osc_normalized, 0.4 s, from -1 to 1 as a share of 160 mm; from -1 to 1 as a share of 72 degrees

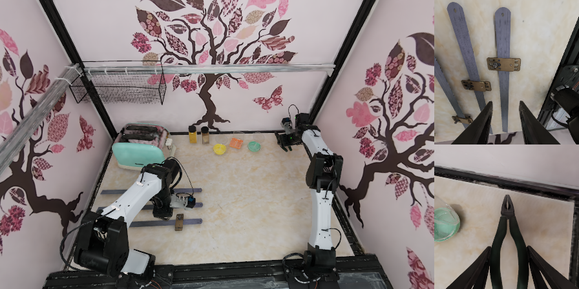R 611 -347 61, 52 15 -84, 25 -97 -2, 55. L 195 239 101, -9 1 -100, -100 -2 9, 40. Camera -147 64 889, 67 -3 -74, -3 -100 2

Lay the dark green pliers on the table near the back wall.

[0.064, 0.029, -0.161, -0.002, -0.004, 0.007, 0.02, -0.002, 0.001, -0.001, 0.000, 0.000, 0.000, 0.12]
